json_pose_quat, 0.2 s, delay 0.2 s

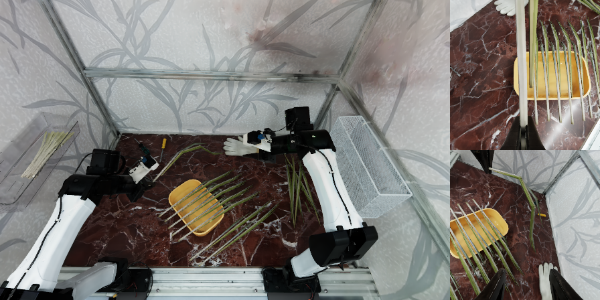R 336 -129 370, 29 81 -51, 90 -4 44, 45. L 263 205 249, 45 -50 -74, -75 -66 -1, 6. Camera -109 -39 895, 64 -2 -77, 0 -100 3
{"right": {"position": [0.336, -0.129, 0.370], "rotation": [0.168, -0.550, -0.671, -0.467], "gripper": 0.045}, "left": {"position": [0.263, 0.205, 0.249], "rotation": [0.145, 0.850, -0.386, 0.329], "gripper": 0.006}}

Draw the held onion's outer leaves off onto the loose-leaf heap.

{"left": {"position": [0.242, 0.184, 0.342], "rotation": [0.259, 0.744, -0.458, 0.412], "gripper": 0.004}}
